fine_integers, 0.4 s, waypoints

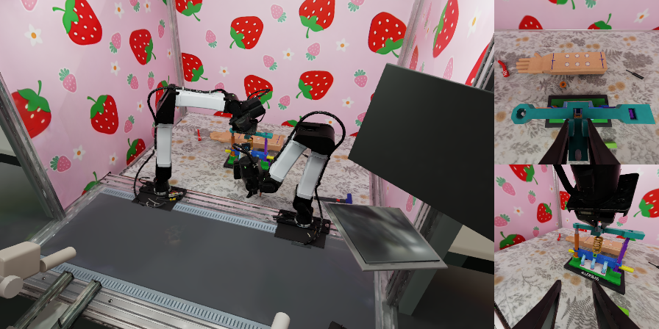R 123 -16 154, 86 50 -9, 50 -87 0, 45. L 291 10 201, 71 2 -70, 2 -100 -1, 24. Camera -871 -350 872, 78 25 -58, 30 -95 0
12346,-1562,15433,-20181,-5430,-18477,4491,29070,963,20141,-28828,-284,-12046,2399

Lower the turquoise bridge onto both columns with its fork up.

12341,-1560,15419,-20178,-5434,-18470,4508,28914,763,19593,-28897,-224,-12134,0
